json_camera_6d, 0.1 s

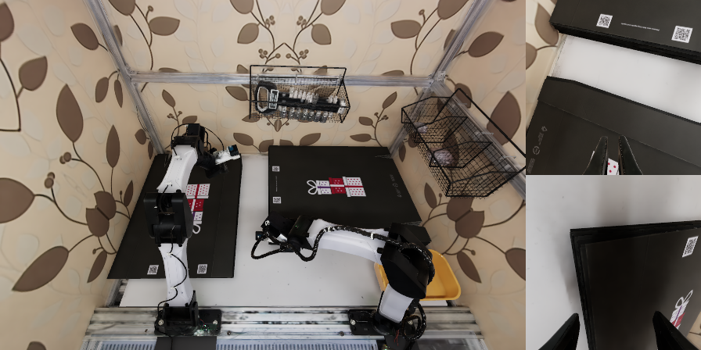R 92 213 871, 1 15 99, 0 -99 15, 66. L -148 -21 938, 48 27 83, 30 84 -45, 9. Camera 885, 1 -64 -77
{"right": {"position": [0.092, 0.213, 0.871], "rotation": [-1.000, 0.002, 0.014, 0.000, -0.989, 0.148], "gripper": 0.066}, "left": {"position": [-0.148, -0.021, 0.938], "rotation": [0.825, -0.466, -0.319, 0.301, 0.841, -0.449], "gripper": 0.009}}

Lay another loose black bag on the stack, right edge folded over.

{"right": {"position": [0.087, 0.221, 0.881], "rotation": [-1.000, -0.001, -0.005, 0.000, -0.976, 0.216], "gripper": 0.066}, "left": {"position": [-0.148, -0.021, 0.938], "rotation": [0.825, -0.466, -0.319, 0.301, 0.841, -0.449], "gripper": 0.008}}
